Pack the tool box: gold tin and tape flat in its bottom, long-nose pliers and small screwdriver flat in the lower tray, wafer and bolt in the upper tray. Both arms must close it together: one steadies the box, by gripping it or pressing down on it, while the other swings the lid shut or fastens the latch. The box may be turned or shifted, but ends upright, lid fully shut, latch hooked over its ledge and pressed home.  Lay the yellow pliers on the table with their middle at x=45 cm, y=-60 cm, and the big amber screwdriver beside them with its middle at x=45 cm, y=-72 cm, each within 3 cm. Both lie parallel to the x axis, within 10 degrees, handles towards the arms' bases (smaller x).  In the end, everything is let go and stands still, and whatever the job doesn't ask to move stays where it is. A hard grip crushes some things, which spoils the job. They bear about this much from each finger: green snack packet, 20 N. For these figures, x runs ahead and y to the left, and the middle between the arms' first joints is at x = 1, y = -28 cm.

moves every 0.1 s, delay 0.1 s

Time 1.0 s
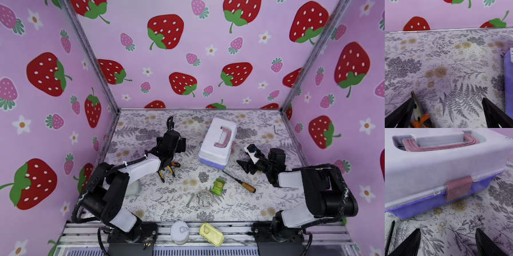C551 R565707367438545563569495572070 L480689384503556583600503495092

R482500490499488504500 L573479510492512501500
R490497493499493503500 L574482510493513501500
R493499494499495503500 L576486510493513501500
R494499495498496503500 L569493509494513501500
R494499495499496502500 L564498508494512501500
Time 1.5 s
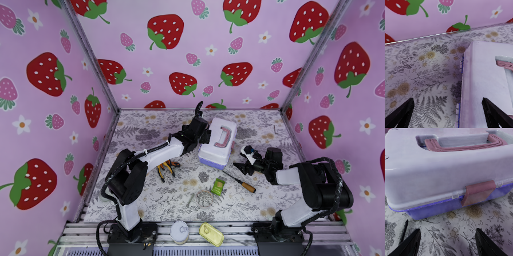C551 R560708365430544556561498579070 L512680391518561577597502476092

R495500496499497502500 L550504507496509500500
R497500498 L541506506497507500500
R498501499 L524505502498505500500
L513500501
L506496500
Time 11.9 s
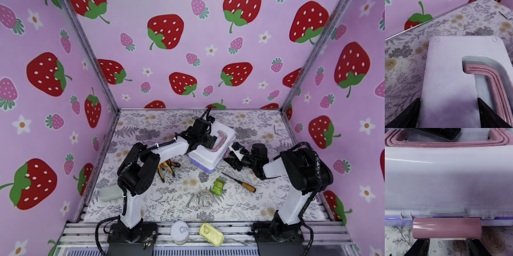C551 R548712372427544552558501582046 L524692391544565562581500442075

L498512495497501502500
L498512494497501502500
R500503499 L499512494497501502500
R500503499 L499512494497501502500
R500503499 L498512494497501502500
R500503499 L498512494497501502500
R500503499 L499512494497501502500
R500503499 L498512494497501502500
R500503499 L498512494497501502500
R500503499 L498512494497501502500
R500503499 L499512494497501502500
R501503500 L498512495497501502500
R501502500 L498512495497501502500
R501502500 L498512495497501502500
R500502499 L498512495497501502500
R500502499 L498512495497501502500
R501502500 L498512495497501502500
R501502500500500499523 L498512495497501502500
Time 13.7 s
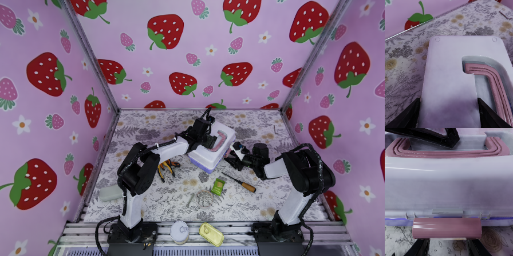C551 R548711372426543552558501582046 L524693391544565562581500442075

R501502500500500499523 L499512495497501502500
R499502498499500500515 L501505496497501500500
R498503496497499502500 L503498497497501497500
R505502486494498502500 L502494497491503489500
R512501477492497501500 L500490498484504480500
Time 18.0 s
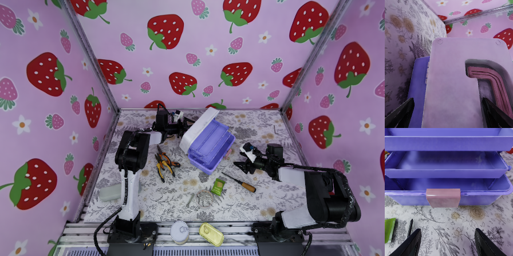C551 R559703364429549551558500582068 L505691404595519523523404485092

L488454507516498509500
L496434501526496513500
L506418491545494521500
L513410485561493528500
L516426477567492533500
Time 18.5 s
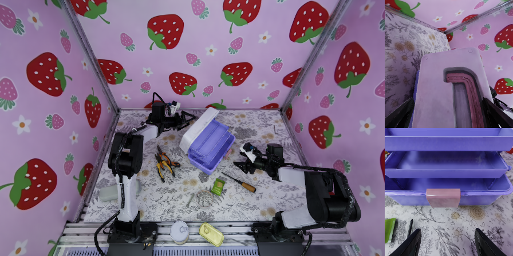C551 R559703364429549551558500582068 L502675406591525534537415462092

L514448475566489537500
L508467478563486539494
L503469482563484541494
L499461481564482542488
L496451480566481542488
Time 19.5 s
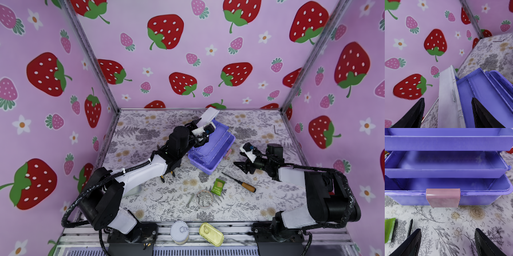C551 R559703364429549551558499582068 L516655376553513584556569454062

L466497462542461544488
L466507461533462543488
L469520461525463542488
L476521477516470533488
L483516492510478525488
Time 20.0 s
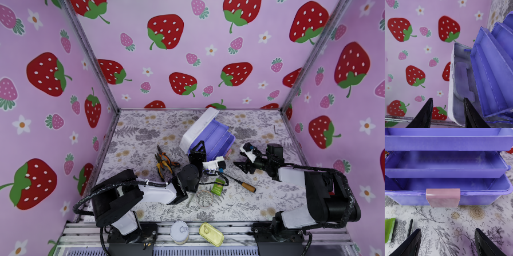C551 R559703364429549551558499581068 L513667358523497597504600502039

L486498515506485511490
L489489529504491501494
L494485526503495497500
L499488516502498496500
L504494505
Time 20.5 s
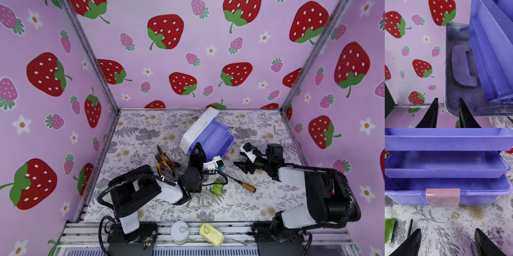C551 R559703364429549551558499581068 L508670362507494600487599507026

L506495503
L506495502
L506495502
L505497502
L503499502
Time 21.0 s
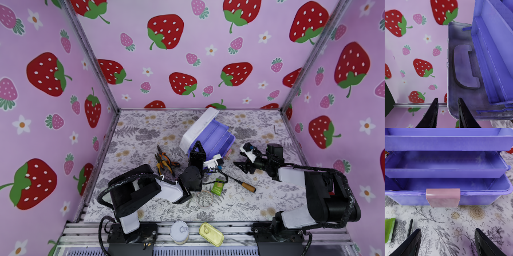C551 R559703364429549551558499581068 L508669363507493599488599508026

L501501501
hold
hold
hold
hold
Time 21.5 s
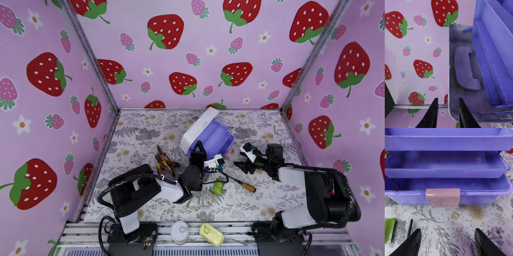C551 R559703364429549551558499581068 L509669363508493599488599508026

L498499511499501499500
L497499521499502499500
L493498526499501498500
L491498525500499498500
L496500514
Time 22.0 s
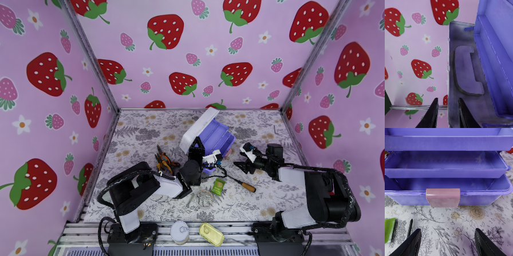C551 R559703364429549551558499581068 L507668369507493599490599507026

L500501506
hold
hold
L499499501500500500491
L499498501500500500491
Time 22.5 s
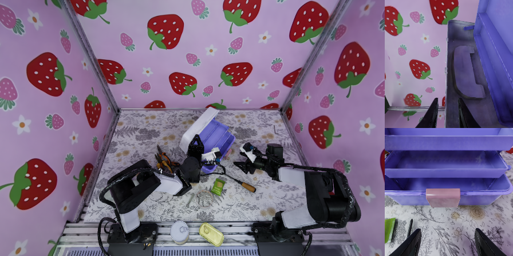C551 R559703364429549551558499581068 L507669372508494599490599507024

L499498501500500500485
L498498501500500500487
L498498501500500500490
L498501500500500501493
L498501500500500501495
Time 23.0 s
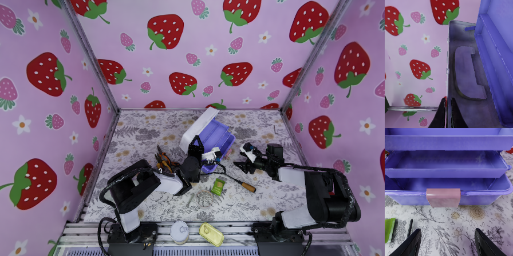C551 R559703364429549551558499581068 L507668372508493599491599507007

L498501500500500500495
L498501500
hold
L498501499
L498501499
L489509507489501490494
L480518515478503481494
L471520523472504472494
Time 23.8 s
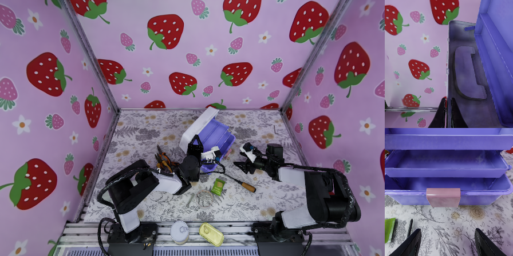C551 R559703364429549551558499581068 L505668373509496600495600504007

L468522525469503468494
L470526525469503466494
L472528523469503465494
L475532521470504465494
L479534520470505465494
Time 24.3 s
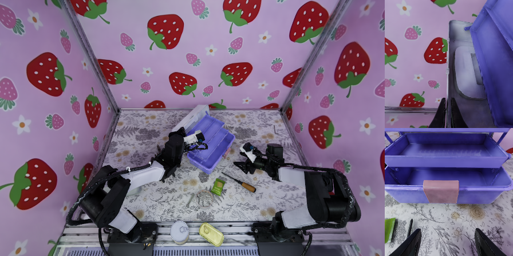C551 R559703364429549551558499581068 L488670385513521597535591476007

L483537517471506464494
L488539516471507464494
L492542515472507465494
L494543515473507466494
L498545512475507466494
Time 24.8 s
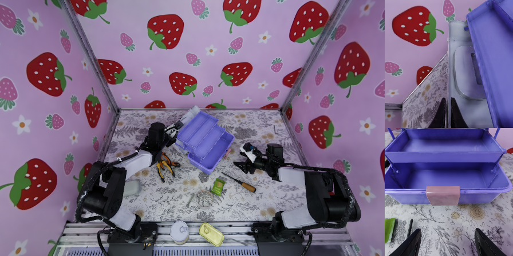C551 R559703364429549551558499581068 L474682395526543587569554453007

L501546510476508466494
L504544507478507469494
L506540506481506473494
L508532504485505479494
L509526502488505484494
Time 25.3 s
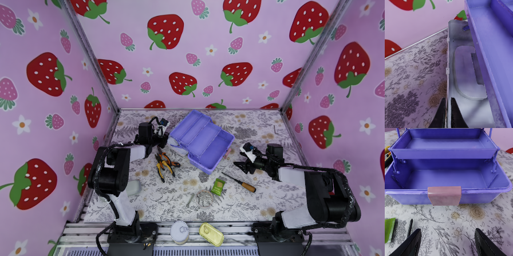C551 R559703364429549551558499581068 L467700399545552573582507444007

L509523502491504487494
L508523502492504490494
L508516502495504493494
L508509502497504497494
L507503502500504500514
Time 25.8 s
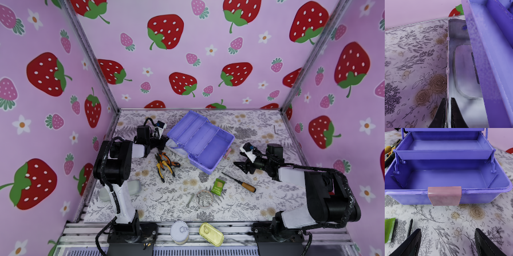C551 R559703364429549551558499581068 L467709399554552566582486444007

L506502503500504500512
L506502503500504500509
L508501503501504500500
L509501503501504501500
L508501503501504501500
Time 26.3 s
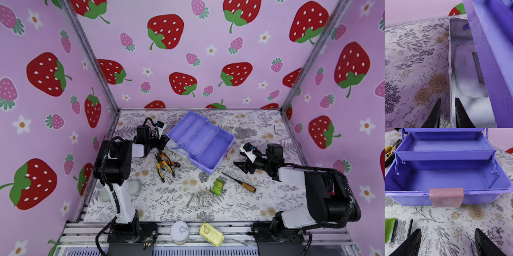C551 R559703364429549551558499581068 L467709399554553565582485444018

L506501503501503501500
L506500501501503501500
L505500500
L504500500
L503500500
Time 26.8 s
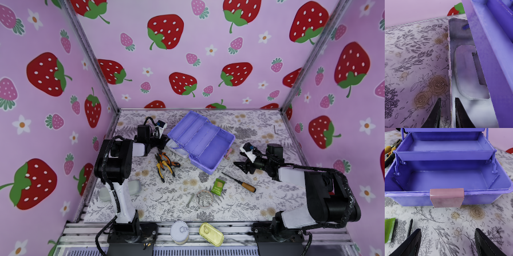C551 R559703364429549551558499581068 L468710400555553564581485443018

L502500500
hold
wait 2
R495493496494503498500 L495495491498501499500
R491486492488506497500 L490489482496502498500
R479470492486510496500 L480477472494501498500
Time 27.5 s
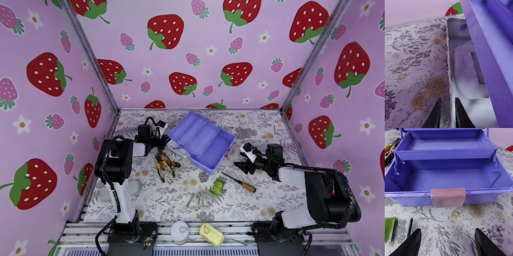C551 R559703363430551550559501581068 L468710399557553563579485441018

R468456494487511495500 L473465464493500499500
R451461494487514494500 L464452464491494500500
R442472492485517493500 L461449464487491502500
R434488491485519491494 L444463453477480507507
R433494494486520490494 L427474445468469512507
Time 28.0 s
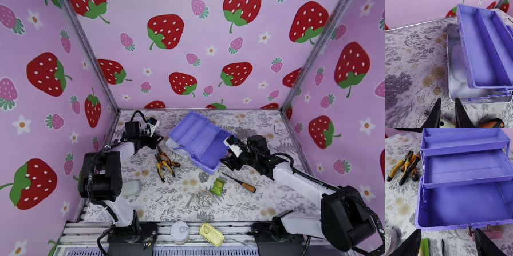C551 R533688357437563546563506578066 L457691388553559561582481446021

R433498501489521489488 L423484430464460517517
R432497505493521490491 L429489417463456520513
R430495511497521491489 L449494413468459519509
R429494515500520493494 L464495416473463518500
R429501520503519494493 L479500432481472515500
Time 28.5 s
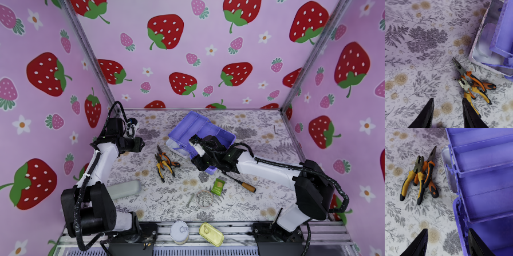C551 R503688355451574545572505569050 L438682368518583553598488486038

R429507522505517496500 L489507445486479512500
R434520523506515497500 L489512462489484508500
R438528523507514498500 L487513474492487505500
R446529522507512498500 L486509484494489504500
R451525521507511499500 L488508488496491503500
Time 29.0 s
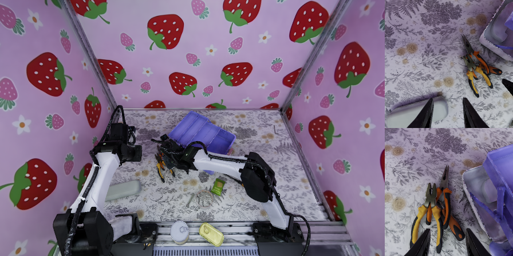C551 R471698362462575554581498559045 L437681354502589545600497501039

R459516517507509501500 L489506489497492503500
R465510513507507502500 L490506490497493503500
R480502507505505502500 L492504491498494502500
R491496504504504501500 L494501494499496501500
R499492501503503500500 L496500497
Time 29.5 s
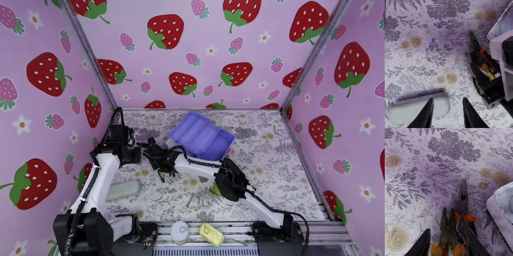C551 R456709368465572560584496554045 L436683352498591542600499506039

R498490502503503501500
R498490502503503501500
R497490502503503501500
R498493501503502501500
R499499499
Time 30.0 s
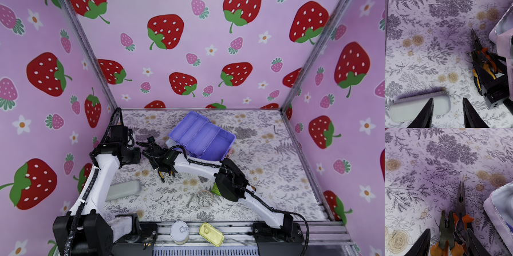C551 R456706369466570562585495552045 L435683351497591542600500508039

R500503498
R501503499
R501503500
R501503500
R501504500
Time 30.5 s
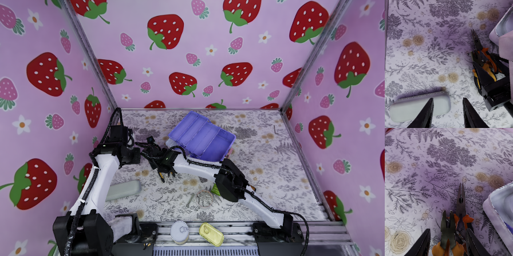C551 R456705368466569564585494552045 L435683351497591542600500508039

R500503500
hold
hold
hold
R498507502
R496516502500500502500
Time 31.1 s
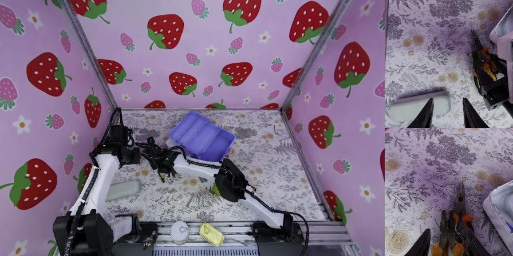C551 R456706368467570563585494552045 L435683351497591542600500508039

R497522504
R498526505
R497521506
R496515505500500501500
R497509504
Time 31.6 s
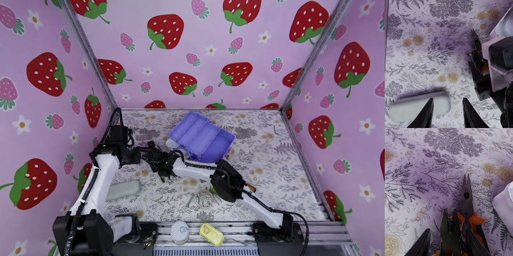C551 R455715368467570563585494552045 L435683351497591542600500508039

R497505503
R498501503
R499501502
R499501502
R499501502
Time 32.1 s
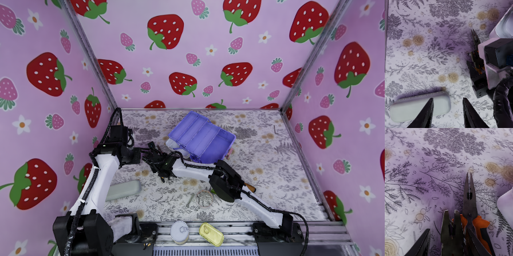C551 R454717369466569564586494551045 L435683351497591542600500508039

R499501502499499500488
R500501501499499500488
R499501500499499500494
hold
hold
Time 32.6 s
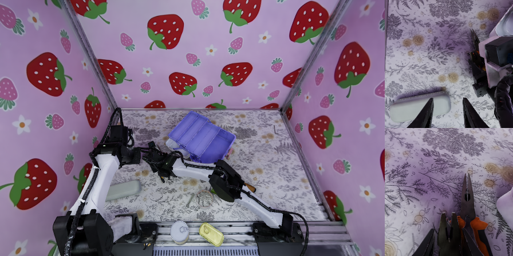C551 R454717369466569564586494551034 L435683351497591542600500508039

hold
R500501499499500499476
R501501499499500499476
R501502499499500499484
R502502499499500499486
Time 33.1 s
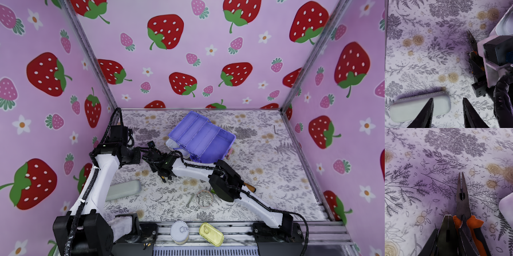C551 R454717369465569563585495552025 L435683351497591542600500508039

R502501499499500499486
R502501499499500499486
R503500499
R504499498499500498490
R504493498
R505488498499500497490
R505481498
R504473499
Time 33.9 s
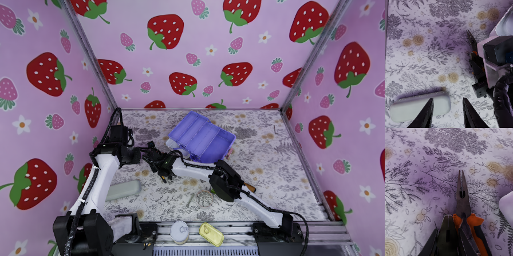C551 R454717369467571562585494553025 L435683351497591542600500508039

R500465502
R497457504503501504490
R494458506504501506490
R495466505504501506490
R495469505504501506490
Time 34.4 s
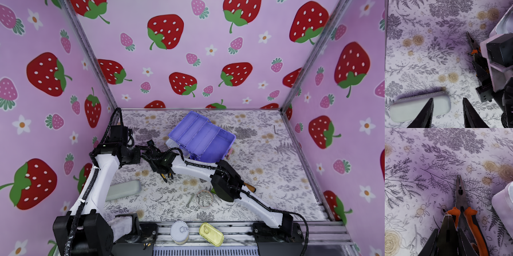C551 R456714368470574560584492553025 L435683351497591542600500508039

R494468506505501506490
R493467506505501507490
R493467506505501507490
R493468506505501507490
R494469506505501506490
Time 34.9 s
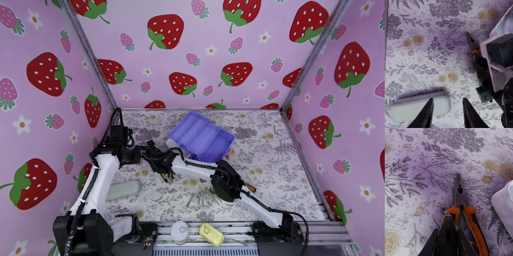C551 R456714368470575559584492553025 L435683351497591542600500508039

R495471506505501506490
R495474505504501506490
R496479504504501505490
R496487503503501503490
R498497501
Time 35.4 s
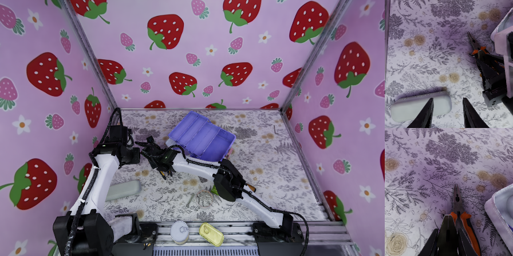C551 R455706370467571563585495552025 L434683351496591542600500508039

R501508500
R502513499
R502513499498500498490
R502513498498500498490
R502512498498500498490
R502512498
R502512498
R502512498
R502511498
R502511498
R502511498
R501510498
R501509499
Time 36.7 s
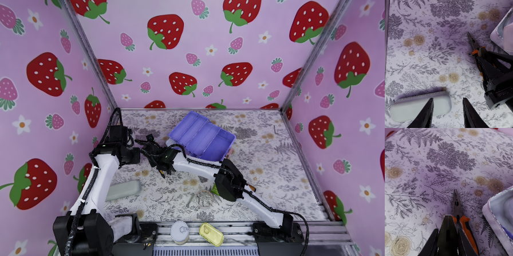C551 R454704370466569564586495551025 L434683351497591542600500508039

R501507499
R500503499
hold
hold
hold
hold
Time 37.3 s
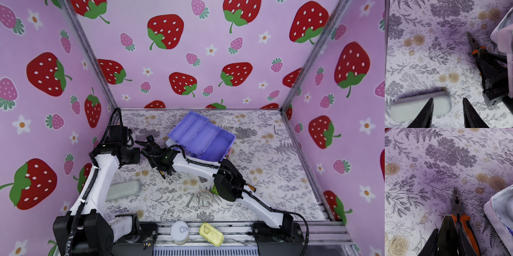C551 R455706370467570563586495551025 L434683351496591542600500508039

hold
R500498500
R499498500
R499498500
R512488503500501499490 L513501487497509501500
R525478505499502498490 L526503474494519503500
R543462507498503497490 L543503458491530504500
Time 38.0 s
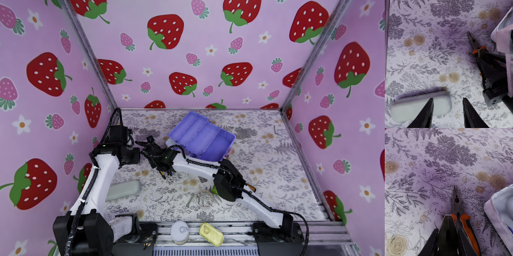C551 R456708370468571562586494551025 L435683350496591541600501506039

R554439509498504499490 L556500448490538504500
R563417512500505503490 L562500440490543504510
R567408514502505506490 L565504435488545506510
R576423515502505506490 L565507430487547508512
R578432524505506509490 L573515417480555511507
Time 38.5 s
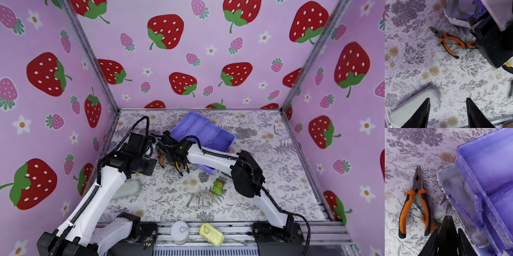C551 R482698371481580557588488545025 L457679338507591542593510464050

R576450523505505509490 L574516414480560512513
R584470519503505504490 L562507432488550511509
R585486519501504502490 L561499441494547510512
R584492518501503502490 L566494444496548508508
R581493520501502503490 L566501446498547507509
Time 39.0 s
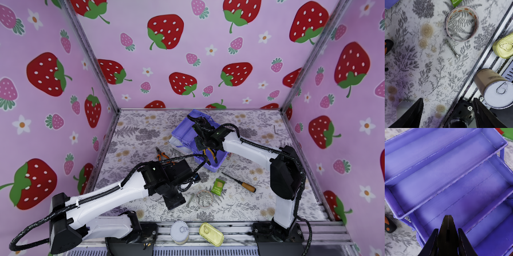C551 R519688380486581557594492533025 L489685307514598512536506407069

R579491523503502504490 L566509448499547507505
R575496528504502504490 L561525452499544506500
R573502531504501504490 L560536456500541505500
R570512533504501504490 L551539462500536504500
R569518535504501504490 L547536465500533503500
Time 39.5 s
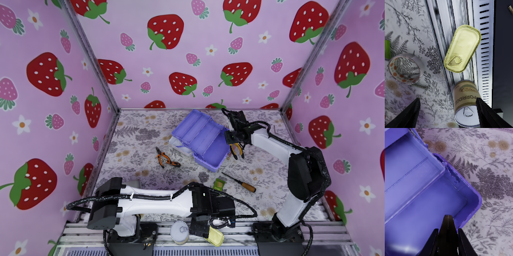C551 R556693390492583555598495521025 L514696287504600502475503403076

R565528536504501503490 L539526472500526502500
R563539537503501502490 L532520477500520502500
R557543534502502502490 L519510486500512501500
R553540533502502502490 L509502493500507500500
R536534528504501502490 L503496498500503500500
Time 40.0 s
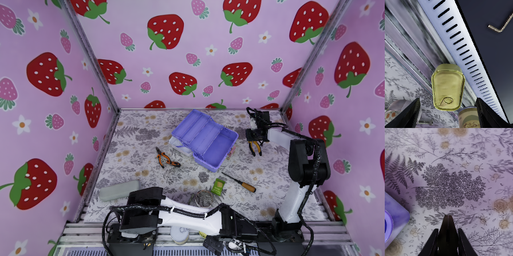C551 R587709403497584554600498509025 L527708277500600501449500414076

R523527527507499502490 L501495499
R507520519507497502490 L501495499
R499518512505496501490 L501495499
R496509508504496501490 L500496499
R496507503502497501490 L499498499
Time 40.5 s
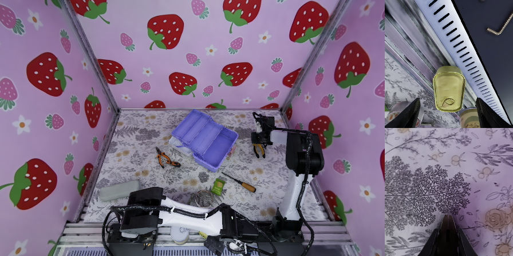C551 R597722408498584555600499504025 L528707277502600500447501415076

R496507499 L497500499
R495508497 L497500499
R495508497499497501522 L498500499
R495508497499497501522
R496507496499498501516
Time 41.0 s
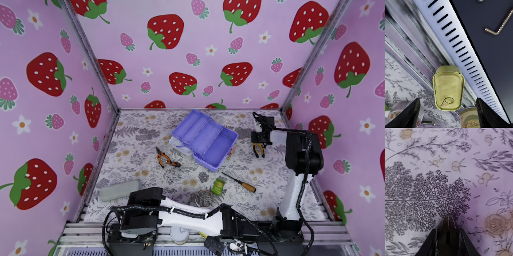C551 R596722410498583556600499505037 L528707277501600501447501415076

R498507495
R499507494
R499507494
R500506494497499500500
R500506493497500500500
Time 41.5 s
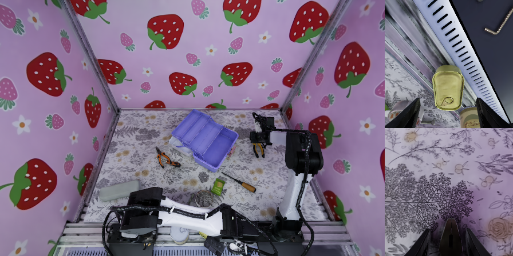C551 R596722410496581558600500507045 L528707276501600501447501415076

R500506494497500500500
R499506494497500500500
R500506494497500500500
R500506494497500500500
R500506494497500500500
R500506494497500500500
R500506494497500500500 L502509501500501499500
R500506494497500500500 L504519501500503498500
R500506494497500500500 L502524501
R500506494497500500500 L499528501
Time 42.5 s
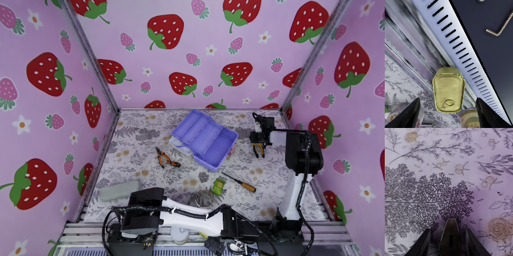C551 R596722410496581558600500507045 L528709276501600500446501416076

R500506494497500500500 L499524502
R500506494497500500500 L500521502500500499500
R500506494497500500500 L499518502
R500506494497500500500 L498517502
R500506494497500500500 L496514502500500501500
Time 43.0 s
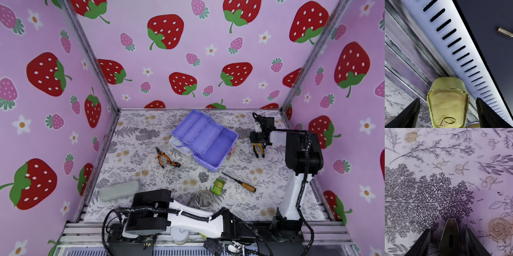C551 R596722410496581558600500507045 L528716276501600500445501416076

R500506494497500500500 L496512502
R500506494497500500500 L496509502
R500506494497500500500 L496507502
R500506494497500500500 L496506502
R500506494497500500500 L496506502
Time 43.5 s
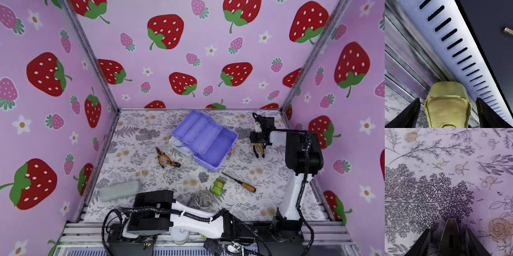C551 R596722410496581558600500507045 L528718276501600500445501416076

R500506494497500500500 L495506502500500501488
R500506494497500500500 L495506502500500501488
R500506494497500500500 L496505502500500501493
R500506494497500500500 L498502501
R500506494497500500500
